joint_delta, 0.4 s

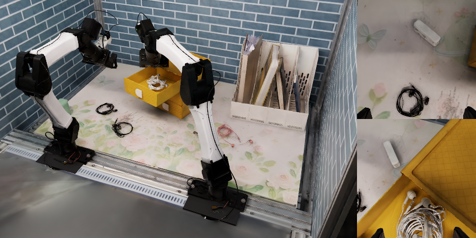R joints 55 117 125 -59 20 25, 353 83 263, 61 28 -74, 38 -92 -3, 66. L joints -1 69 69 -50 0 0, 326 303 237, 64 0 -77, -1 -100 -1, 89. Camera -777 -466 919, 75 29 -60, 36 -93 0

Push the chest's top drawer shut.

R418442484462426390447 L500500500500500500501
